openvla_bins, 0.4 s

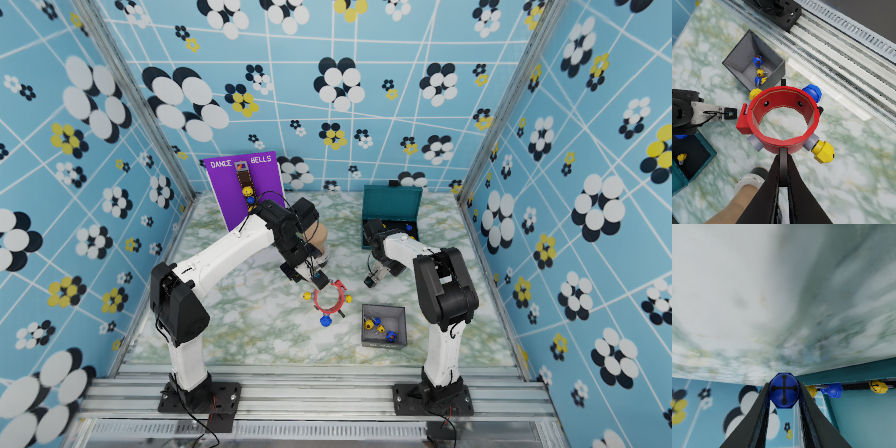R 211 138 968, 43 32 85, -60 -60 53, 29. L -55 153 760, 41 74 54, -75 61 -26, 8. Camera 880, 0 -63 -78

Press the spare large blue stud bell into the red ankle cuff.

128 128 128 127 129 127 0 128 128 128 128 128 128 0
